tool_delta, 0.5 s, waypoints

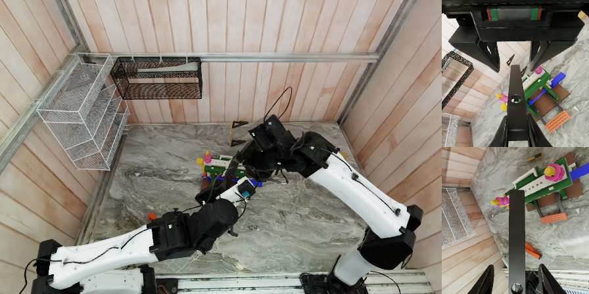R 64 573 401, -47 78 42, 65 62 -43, 49. L 15 581 333, 30 32 90, 65 62 -43, 20. Camera 887, 0 78 63, 100 0 0

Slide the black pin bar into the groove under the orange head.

R499498531503502501501 L500500500500500500480
